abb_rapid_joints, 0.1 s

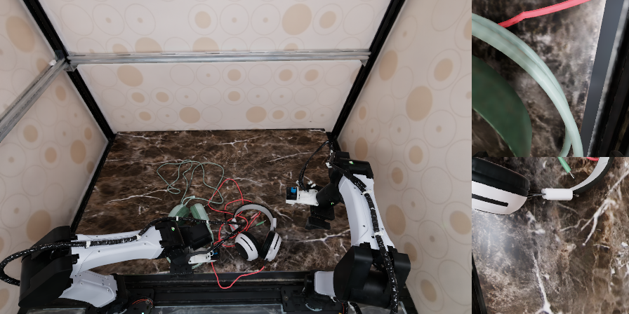R joints -10 77 71 -85 -17 -91, 214 -294 177, 4 30 -95, 99 -17 -1, 93. L joints -63 83 46 -52 -3 23, 107 106 44, 6 0 -100, -100 -6 -6, 71. Camera -130 -54 880, 64 -1 -77, -2 -100 0
T_ROB_R: MoveAbsJ [-10.3,76.9,71.3,-84.8,-17.5,-91.1], vmax, fine, tool0;
T_ROB_R: g_MoveTo 92.8;
T_ROB_L: MoveAbsJ [-63.4,83.1,46.4,-52.2,-3.3,22.6], vmax, fine, tool0;
T_ROB_L: g_MoveTo 71.1;

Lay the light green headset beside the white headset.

T_ROB_R: g_MoveTo 94.0;
T_ROB_L: MoveAbsJ [-60.4,74.5,53.0,-66.9,-3.6,25.9], vmax, fine, tool0;
T_ROB_L: g_MoveTo 80.2;
